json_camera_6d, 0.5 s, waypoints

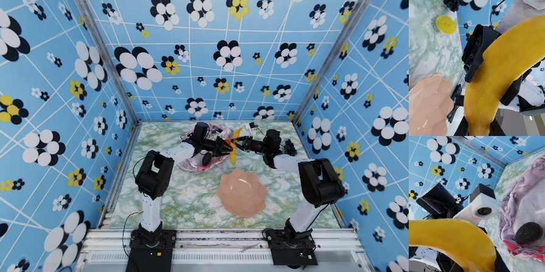R 148 28 851, -95 -19 25, 20 25 95, 24. L 133 73 825, 97 24 3, 17 -61 -77, 20. Camera 888, -1 -64 -77
{"right": {"position": [0.148, 0.028, 0.851], "rotation": [0.241, -0.950, 0.198, 0.197, 0.248, 0.948], "gripper": 0.024}, "left": {"position": [0.133, 0.073, 0.825], "rotation": [0.172, -0.752, 0.636, 0.173, -0.613, -0.771], "gripper": 0.020}}

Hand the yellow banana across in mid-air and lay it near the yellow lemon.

{"right": {"position": [0.149, 0.028, 0.850], "rotation": [0.239, -0.952, 0.188, 0.201, 0.238, 0.950], "gripper": 0.000}, "left": {"position": [0.134, 0.073, 0.824], "rotation": [0.171, -0.747, 0.643, 0.178, -0.618, -0.765], "gripper": 0.052}}
